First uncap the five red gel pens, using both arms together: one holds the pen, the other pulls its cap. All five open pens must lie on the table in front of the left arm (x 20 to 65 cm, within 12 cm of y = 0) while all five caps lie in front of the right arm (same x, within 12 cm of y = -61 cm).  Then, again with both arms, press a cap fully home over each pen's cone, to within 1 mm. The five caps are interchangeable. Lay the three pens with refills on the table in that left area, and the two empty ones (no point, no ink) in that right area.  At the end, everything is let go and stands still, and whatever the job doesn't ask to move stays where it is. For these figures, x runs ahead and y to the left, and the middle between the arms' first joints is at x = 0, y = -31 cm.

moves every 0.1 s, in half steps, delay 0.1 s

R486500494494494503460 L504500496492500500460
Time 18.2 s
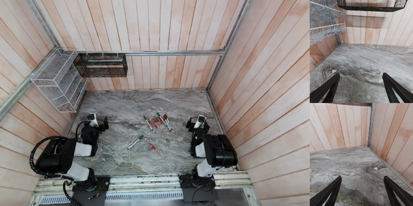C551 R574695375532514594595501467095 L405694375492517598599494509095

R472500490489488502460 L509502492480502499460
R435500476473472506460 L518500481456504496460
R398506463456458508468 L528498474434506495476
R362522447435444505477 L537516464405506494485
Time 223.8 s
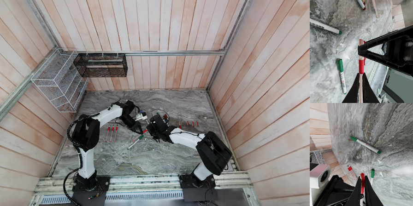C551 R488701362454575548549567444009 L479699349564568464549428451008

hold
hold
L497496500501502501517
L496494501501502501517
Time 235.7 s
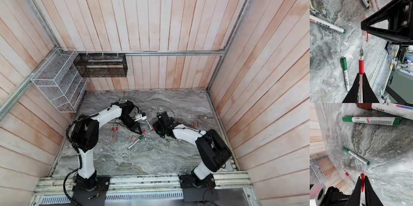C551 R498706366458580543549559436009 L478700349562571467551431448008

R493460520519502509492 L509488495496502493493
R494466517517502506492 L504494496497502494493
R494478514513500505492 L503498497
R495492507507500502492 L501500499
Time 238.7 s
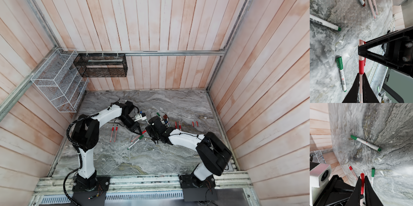C551 R487701360455574550548567444009 L478699347564568463548427451008

R501502499496490501493 L503498506
R504502502494492500493 L503498503
R501504499494492500492
R499504496493492501492 L500498497
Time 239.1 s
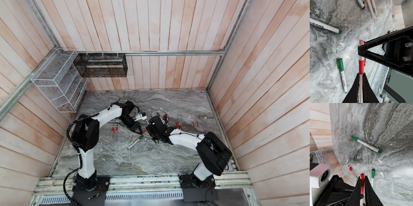C551 R488701361455574551549568445009 L479699348564568464548428450008

R497504494493492501492 L499498496
R497504494493492501492 L499498496
R499504493493492501492 L499498496
R498504491493492501492 L499498496
R499504493493494501492 L497498497
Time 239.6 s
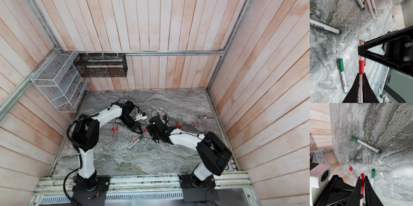C551 R488701361454574550549568445009 L479699349564568464548428450008

R497504494493494501492 L497498497
R497504494494496500492 L497498497
R497504494
R499502496
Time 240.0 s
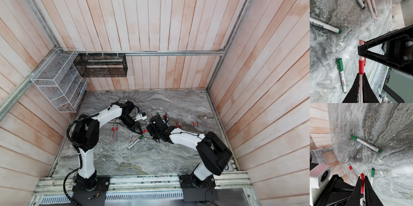C551 R487701361453574548549567444009 L479699348564568464548428451008

hold
hold
hold
hold
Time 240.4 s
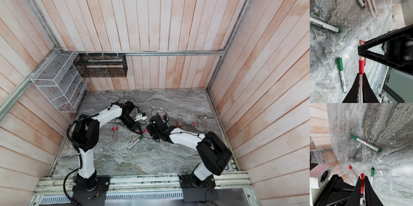C551 R487701361453575547549567444009 L479699348564567464548428451008

hold
hold
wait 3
R501502499500500500517
R504500499500500500516
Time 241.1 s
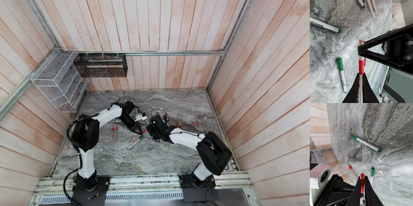C551 R487701361452575547550567444010 L478699348564568464548428450008

R523488498500500500513
R553472514506510497500 L496502490491494505493
R581464521505510493500 L492502491491492505493
R604460525503508489500 L489502491491492505493
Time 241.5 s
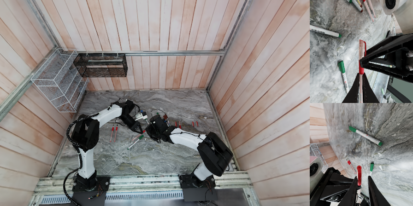C551 R486700357447575540553566446024 L479699350565568466545429445008

R628474540497498479500 L461504495497484511493
R644486545492486470500 L432510497499478517493
R659488553489472461500 L385514504506464527493
R666496549487460453500 L355518513514454533493
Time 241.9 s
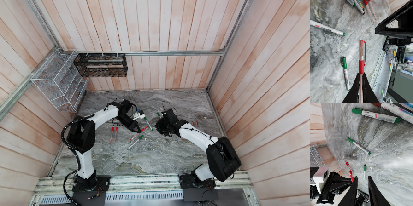C551 R503695362450580534559560445024 L474697350566569472549432446008

R675512538484452444500 L335522518516448542493
R681522524482446438500 L328526522516446545493
R686526517483444437500 L328530524515446549493
R690526516486442434500 L325534521510446550493
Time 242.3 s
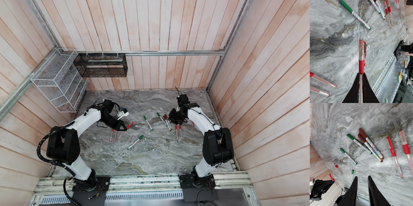C551 R526694373461590520579544457024 L450695354559580498571446454008

R697550518491442430500 L324534517506446551493
R703568518492442426500 L321534514503446554493
R690586516495446429500 L320538513500446554493
R677592520497452435500 L318544511497444554493
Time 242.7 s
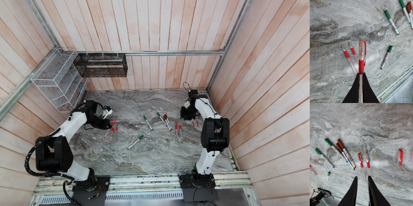C551 R549702378480597509596522482024 L424696358539590520590467472008

R639572517503464446500 L330568509495448551493
R610554517504478456500 L344588507494450546493
R579532507502490466500 L385606502493462536493
R562520500500498473500 L418616502490472528493
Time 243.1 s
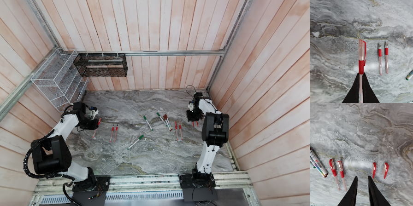C551 R564712381494599509600506502024 L400702361513595528599488494008

R553514493498504477500 L452604501492482518493
R550512490497508479500 L469586501495486513493
R547512487495510480500 L477562499495488510493
R549510485495512480500 L480546496495488507493
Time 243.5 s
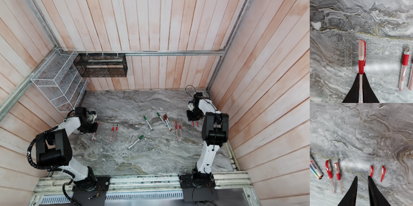C551 R565713382496599510600503506024 L394714362505596527600495499008

R543508488495510483500 L485538492493488507493
R536504492497508484500 L487536485491490505493
R524502497498506489500 L488536481488490505493
R511500498499504493500 L490538480487490504493
